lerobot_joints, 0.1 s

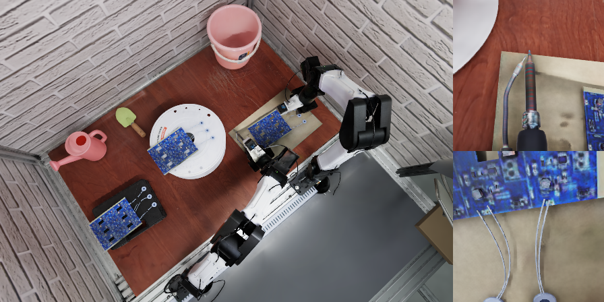R joints -30 97 62 -56 -6 -106, 255 -435 52, 2 9 -100, 97 -24 0, 35. L joints -77 136 100 -29 -52 -71, 244 -168 48, 82 -7 -57, 3 -99 17, 27. Camera 145 41 918, 17 -14 -98, -63 -78 0
{"right_j1.pos": -29.6, "right_j2.pos": 97.2, "right_j3.pos": 62.0, "right_j4.pos": -55.5, "right_j5.pos": -5.6, "right_j6.pos": -106.2, "right_grip.pos": 40, "left_j1.pos": -76.9, "left_j2.pos": 136.0, "left_j3.pos": 99.7, "left_j4.pos": -28.8, "left_j5.pos": -51.5, "left_j6.pos": -71.2, "left_grip.pos": 30}

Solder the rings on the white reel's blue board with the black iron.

{"right_j1.pos": -29.6, "right_j2.pos": 97.2, "right_j3.pos": 62.0, "right_j4.pos": -55.5, "right_j5.pos": -5.6, "right_j6.pos": -106.2, "right_grip.pos": 40, "left_j1.pos": -77.8, "left_j2.pos": 137.9, "left_j3.pos": 99.0, "left_j4.pos": -25.0, "left_j5.pos": -53.6, "left_j6.pos": -70.3, "left_grip.pos": 0}
